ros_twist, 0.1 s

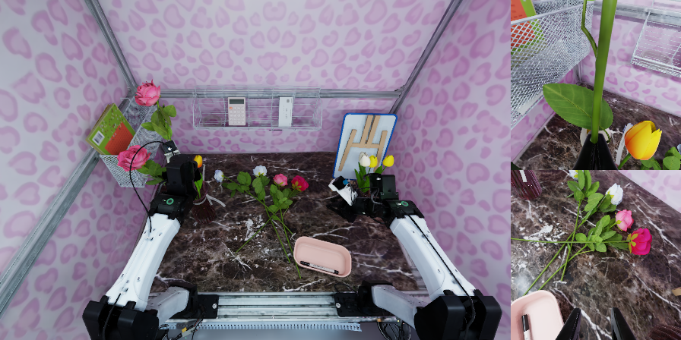R 286 -206 213, 48 58 -66, 76 -65 -1, 26. L 373 324 341, 87 37 -33, 40 -92 4, 4. Camera -103 68 885, 63 0 -77, -1 -100 -1

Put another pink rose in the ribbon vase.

right_twist: {linear: {x: 0.000, y: 0.000, z: 0.000}, angular: {x: 0.00, y: 0.00, z: 0.00}}
right_gripper: {position: 0.027}
left_twist: {linear: {x: -0.019, y: -0.031, z: -0.211}, angular: {x: 0.00, y: 0.00, z: 0.00}}
left_gripper: {position: 0.000}
